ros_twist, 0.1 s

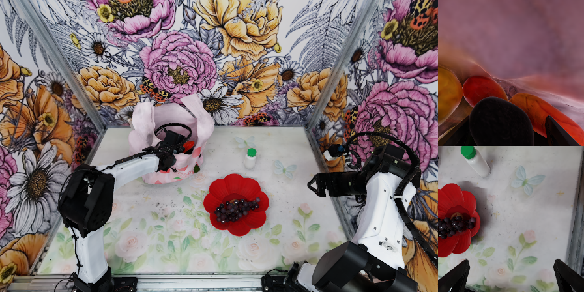R 258 -403 223, 47 24 -85, 17 -97 -18, 94. L 493 152 86, 68 20 -70, 63 -64 44, 81. Camera -63 -60 797, 64 -1 -76, -1 -100 0

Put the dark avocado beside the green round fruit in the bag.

right_twist: {linear: {x: 0.000, y: 0.000, z: 0.000}, angular: {x: 0.00, y: 0.00, z: 0.00}}
right_gripper: {position: 0.094}
left_twist: {linear: {x: 0.000, y: 0.000, z: 0.000}, angular: {x: 0.00, y: 0.00, z: 0.00}}
left_gripper: {position: 0.080}
